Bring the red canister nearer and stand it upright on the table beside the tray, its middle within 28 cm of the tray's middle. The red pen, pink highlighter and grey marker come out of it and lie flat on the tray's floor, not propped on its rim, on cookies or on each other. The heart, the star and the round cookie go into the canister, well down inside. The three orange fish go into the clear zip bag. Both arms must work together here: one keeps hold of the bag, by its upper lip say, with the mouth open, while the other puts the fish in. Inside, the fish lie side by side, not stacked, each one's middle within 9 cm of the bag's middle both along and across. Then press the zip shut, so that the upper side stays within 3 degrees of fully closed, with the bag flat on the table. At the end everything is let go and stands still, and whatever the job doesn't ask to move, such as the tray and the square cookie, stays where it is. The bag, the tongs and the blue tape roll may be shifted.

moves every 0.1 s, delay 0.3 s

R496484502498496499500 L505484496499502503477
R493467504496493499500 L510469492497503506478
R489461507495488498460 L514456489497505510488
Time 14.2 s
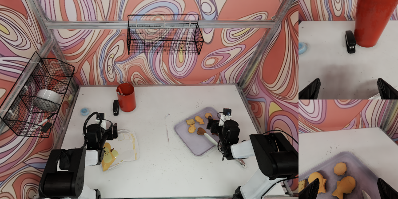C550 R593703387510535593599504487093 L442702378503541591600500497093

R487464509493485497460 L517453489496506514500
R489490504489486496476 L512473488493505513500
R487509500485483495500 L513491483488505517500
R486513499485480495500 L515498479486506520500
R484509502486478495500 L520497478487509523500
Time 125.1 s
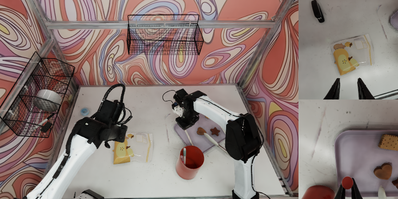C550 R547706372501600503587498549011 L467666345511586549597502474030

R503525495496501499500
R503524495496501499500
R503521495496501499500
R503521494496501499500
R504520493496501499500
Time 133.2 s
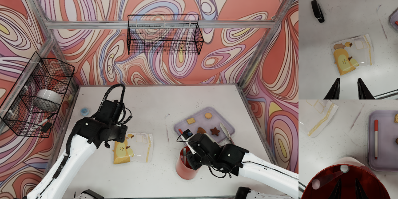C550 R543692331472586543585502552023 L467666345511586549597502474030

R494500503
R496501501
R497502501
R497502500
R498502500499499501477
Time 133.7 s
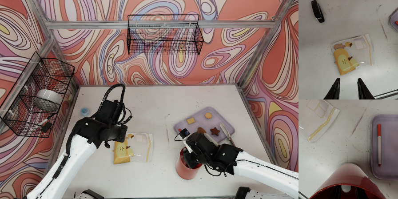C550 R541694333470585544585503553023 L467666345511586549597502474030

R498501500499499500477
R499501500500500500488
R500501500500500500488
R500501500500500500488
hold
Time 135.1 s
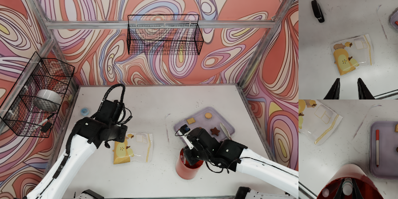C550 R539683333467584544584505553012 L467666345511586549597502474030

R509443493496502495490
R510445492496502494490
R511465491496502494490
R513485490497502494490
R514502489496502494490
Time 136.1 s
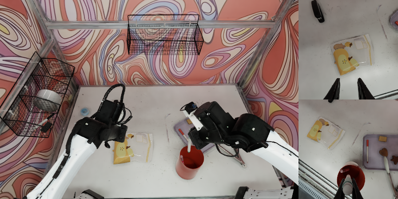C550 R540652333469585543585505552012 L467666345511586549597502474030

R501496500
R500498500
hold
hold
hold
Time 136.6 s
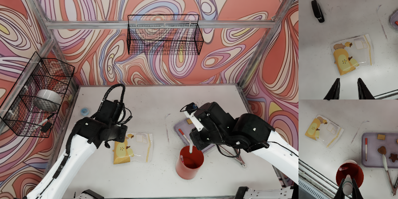C550 R541651332471585543586503551012 L467666345511586549597502474030

R506500514498500499508
R511500528495501497500
R511502527494500496500
R511507528492497494500
R512510526489495494500
R514508529489496494500
R514516530488496494500
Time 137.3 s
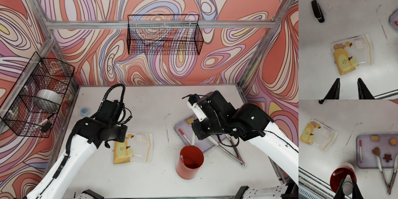C550 R544650342475587542588502547012 L467666345511586549597502474030

R513524525486494493500
R514529525485495493500
R511536520486495493500
R508542513486496494500
R507545508487496494500
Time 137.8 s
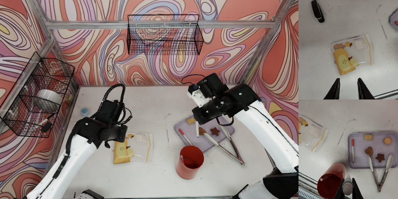C550 R550654357484594531589500546012 L467666345511586549597502474030

R505536504489497496500
R504539506490498497500
R504542508490498497500
R505550509488499496500
R504540507490499497500
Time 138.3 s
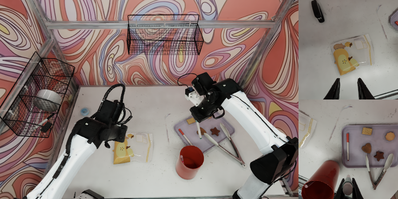C550 R553667361491598519588498548012 L467666345511586549597502474030

R504541506490499497500
R505541506490499496500
R507549507489499495500
R507542504490499496500
R505542504491499497500
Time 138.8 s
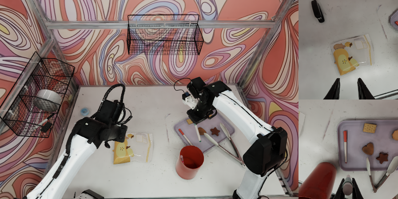C550 R554679365496599510588498548012 L467666345511586549597502474030

R503541507493499497500
R503537506494499498500
R502541506494500498500
R500540507495500499500
R498542510496500499500
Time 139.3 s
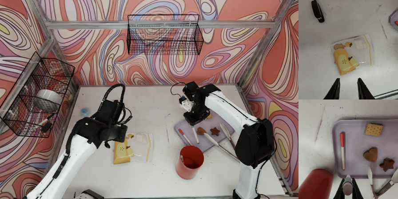C550 R553693369500600503588498548012 L467666345511586549597502474030

R498545509496500499500
R500536504496500499500
R501535501495500499500
R502537498494500499500
R503534496494500498500
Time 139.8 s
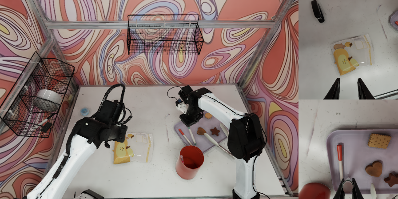C550 R551703375500600504588498548013 L467666345511586549597502474030

R504534494493500498500
R505532492493500498500
R505532491493500498500
R506527490493500498500
R506526490494500499500
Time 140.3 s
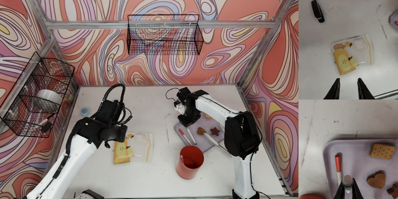C550 R550709377500600505588498548013 L467666345511586549597502474030

R506525490494500499500
R506526490494500499500
R505525491494500499500
R505524491494500499500
R506522490494500499500
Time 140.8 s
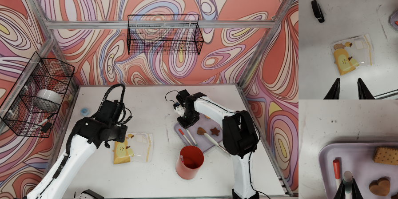C550 R550713377500600504588498548012 L467666345511586549597502474030

R506519490494500499500
R506518490494500499500
R506517489494500498500
R506517489494500498500
R506515490494500499500
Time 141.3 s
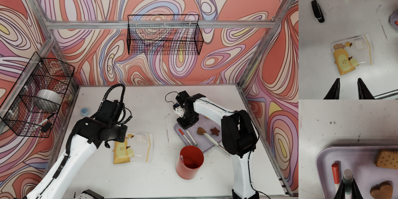C550 R550715378500600504588498548012 L467666345511586549597502474030

R504510493496500499500
R503504497
hold
hold
hold
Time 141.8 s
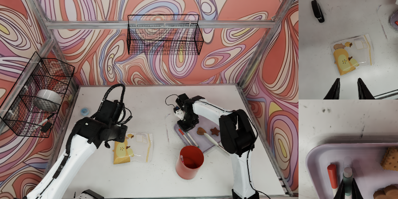C550 R551720375502600500588498548012 L467666345511586549597502474030

hold
hold
hold
R499499500499500500514
R499499500500500500507
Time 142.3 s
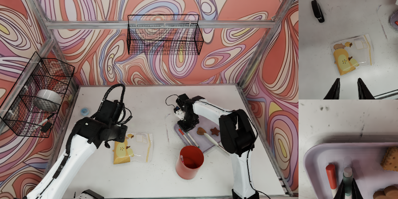C550 R552720375502600500588498548012 L467666345511586549597502474030

hold
R499498500
R499498500
R499498500
R499498501
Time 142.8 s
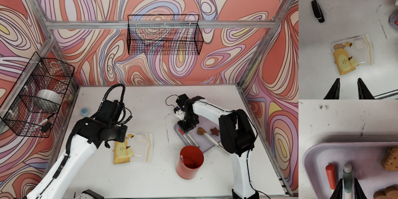C550 R552720375502600499587498548019 L467666345511586549597502474030

R499498501
R499498501
R499482501
R499466501
R498451498501497502500
R498442493502495503500
R498440480504489506500
R497442472505483508500
R497448466506479509500
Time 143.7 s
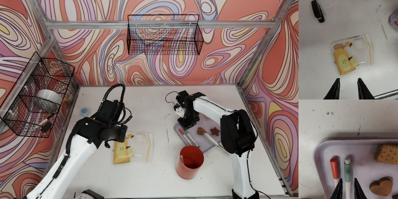C550 R551711375502600499587499550019 L467666345511586549597502474030

R495456464506477509500
R493462463505476509500
R491463464506475510500
R492465463506475510504
R493467460506475511500
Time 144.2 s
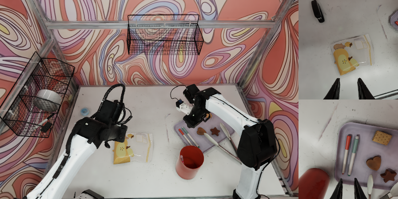C550 R551691365491599506575503567019 L467666345511586549597502474030

R494475456506476510500
R494483453506476510500
R494490461505481508500
R494493463505482508500
R494496464505483508500
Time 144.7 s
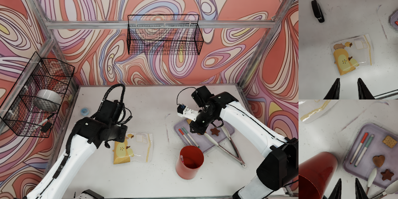C550 R551679351478597509553504585023 L467666345511586549597502474030

R494498463505484508500
R493496475505488508500
R493496481505490507500
R493498484505491507500
R494500482504491506500
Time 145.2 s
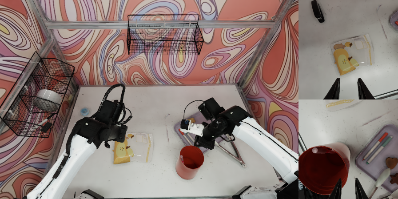C550 R551678335470595507536504593023 L467666345511586549597502474030

R494498484504492506500
R494497488504493506500
R494498490503494505500
R494498491503494505500
R494498490503494505500
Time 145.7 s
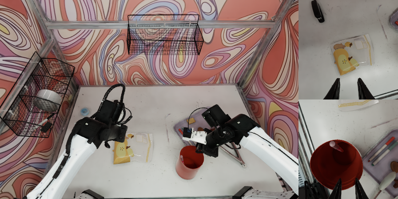C550 R551678329466594507528503596023 L467666345511586549597502474030

R494499490503495505500
R495499492503495504500
R494499495503496504500
R494499498502497504500
R495499498502498503500
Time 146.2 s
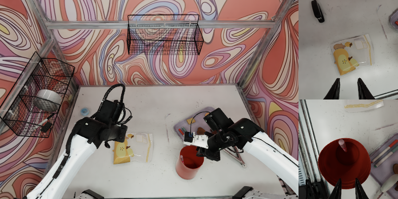C550 R551678326463593507523502597023 L467666345511586549597502474030

R495499499502498503500
R495499499502498503500
R496499500502499503500
R497499500
R498499500
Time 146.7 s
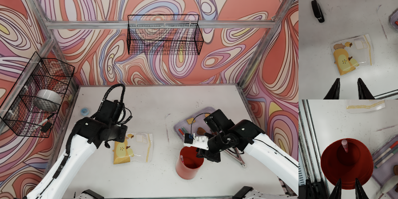C550 R551678325462592507521502598023 L467666345511586549597502474030

hold
hold
hold
hold
R490511501499495503500
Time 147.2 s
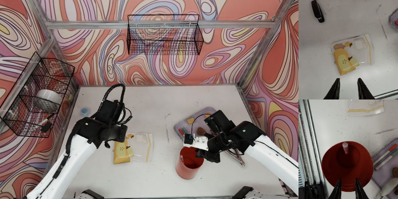C550 R550678325460591508521501598023 L467666345511586549597502474030

R480522502499491507500
R481520502499491506500
R477522504500491507500
R472521507502490509500
R474523505502492507500
R478522505501495505500
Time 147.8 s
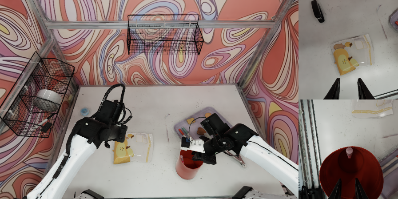C550 R545684325456590503513504599023 L467666345511586549597502474030

R481517506502498504500
R483516507502500503500
R487511506
R492506505
R496502505
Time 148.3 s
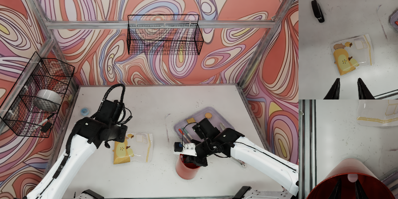C550 R538694325451587499505504600023 L467666345511586549597502474030

R498502504
R500503502
R500503502
R501503501499501499477
R501503501499500499477
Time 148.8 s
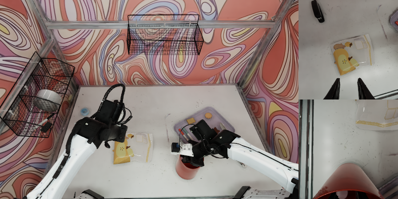C550 R536694326449586501505502600023 L467666345511586549597502474030

R501501501500500499489
R501501501500500499489
R501501501500500499489
hold
hold
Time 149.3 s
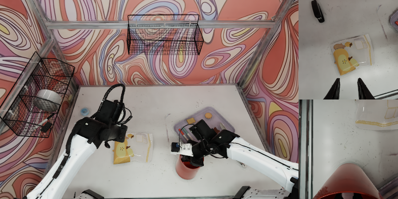C550 R536695326449586500506503600011 L467666345511586549597502474030

R503488500
R505476500
R506463500500501500490
R506455501502502500490
R506444500503508500490
R506436498503515500490
R506431498504521499490
R506432496503525498490
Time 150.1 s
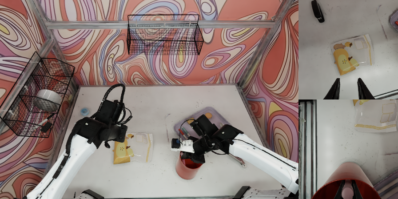C550 R536684327450586501508503600011 L467666345511586549597502474030

R508435497502527497490
R510437498502529497490
R511459500501523497490
R512482500499516496490
R513499500498510496490
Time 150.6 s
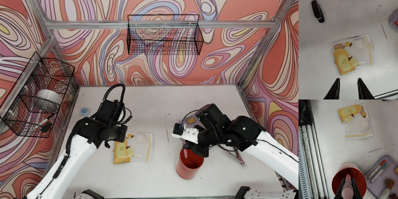C550 R534656327450585520532496595011 L467666345511586549597502474030

R509499501499506497490
R506495501501504500490
R504494501502502500490
R503493501503501501490
R502493501
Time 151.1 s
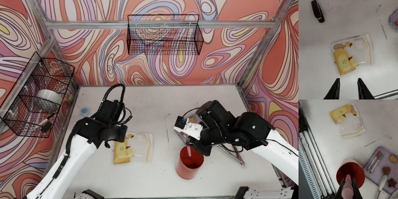C550 R536653326457587523543497590011 L467666345511586549597502474030

R501494500
R500495500
R500496500
hold
hold
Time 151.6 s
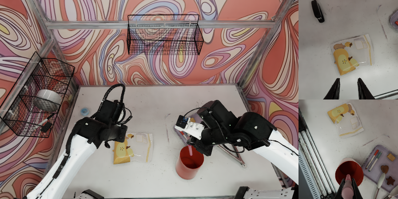C550 R537652327457586526544495590011 L467666345511586549597502474030

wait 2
R506501513498503499508
R514501526497507497500
R516503531495508496500
R517507533493507495500
R518510531492506494500
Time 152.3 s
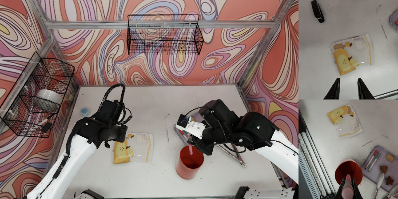C550 R539650330457586528548495588012 L467666345511586549597502474030

R520509532492506494500
R520511532491507494500
R520514532490507494500
R520516531490508494500
R519525527489508493500
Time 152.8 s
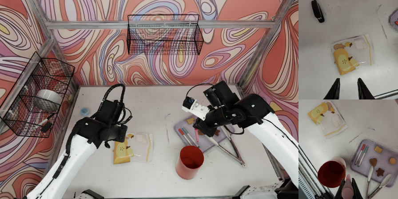C550 R547650346467590529560496580012 L467666345511586549597502474030

R517533523488509492500
R516537520488509492500
R514542518488510492500
R514545516488512492500
R512549514488512491500
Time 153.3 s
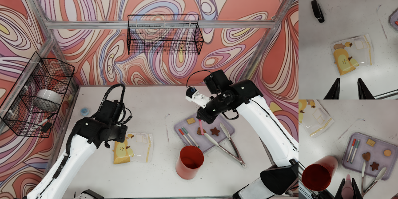C550 R554658358477595523569499573012 L467666345511586549597502474030

R512553513488512491500
R512555514488513491500
R513554513488513491500
R512553514488513491500
R512554513488513491500
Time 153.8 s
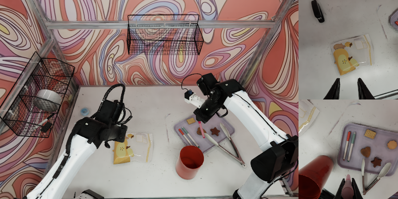C550 R557673363489598513577500564012 L467666345511586549597502474030

R513554511488513491500
R509551510491510493500
R506549509493508495500
R501546510495505496500
R498546511495503497500
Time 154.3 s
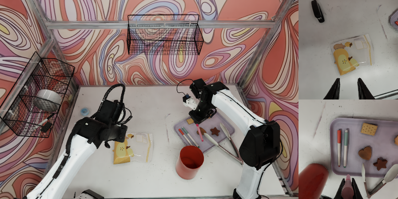C550 R559690370498600504585500552012 L467666345511586549597502474030

R497547511496502497500
R497547509496502498500
R498541506496501498500
R500542501495501497500
R501544498494500497500
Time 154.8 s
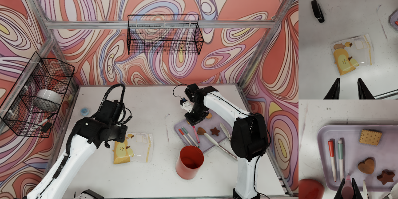C550 R557702376499600503587499549012 L467666345511586549597502474030

R503543495494500497500
R504543492493500497500
R505543491493500496500
R505535490493500497500 L514501496
R505528489494500497500 L527502492501499501500
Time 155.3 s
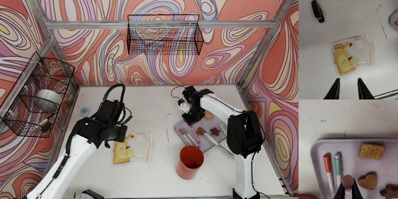C550 R555710380498600505588499548012 L467666345511586549597502474030

R505521489494500497500 L539503488
R505518489494500497500 L539504489502495501500
R505517489494500497500 L523501497503492501500
R505517489494500497500 L522499499504491500500
R505516489494500497500 L527496499505491500500
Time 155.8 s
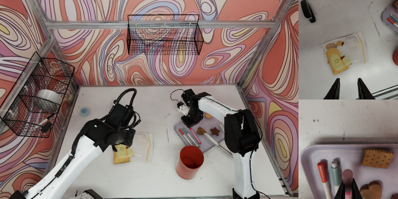C550 R555715380499600504588499548011 L479668340513587547595502469030

R504512491496500498500 L527496498505493500500
R503505495 L531497496504494500500
R501500498 L531498496504493500500
R500498501 L533498496505493501500
R499498501 L535500493504493501500
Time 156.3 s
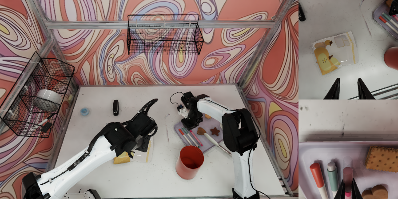C550 R557720377501600499587499548011 L491670337510587549596504472030

R499498501 L534501493504492501500
R499498501 L533500493504493501500
R500498501 L533503492504493502500
R500498501 L533505491504493503500
R500498501 L527505493504494503500
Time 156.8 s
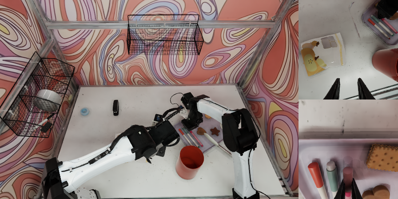C550 R557720377501600499587499548011 L508671333510586551597504475030

R499498501 L525507494504494503500
R499498501 L521507495504495502500
R500498501 L521506495504496502500
R500498501 L512505497503496502500
R500498501 L510503499503496502500
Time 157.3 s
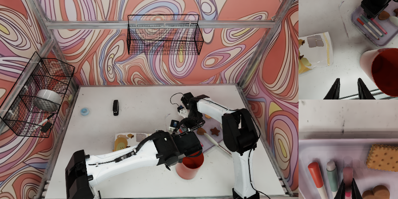C550 R557720377501600499587499548011 L522674329507585552597505478030

R499498501 L508503499503497503500
R499498501 L510503498503498503500
R500498501 L508504497503498504500
R500498501 L505504498503498504500
L504503499503498503500
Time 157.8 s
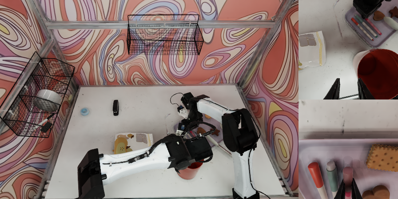C550 R557720377501600499587499548011 L529677328507585553598505480030

L504503499503498503500
L504503499503498503500
L504503499503499504500
L500502500503499504500
L498501501503499504500
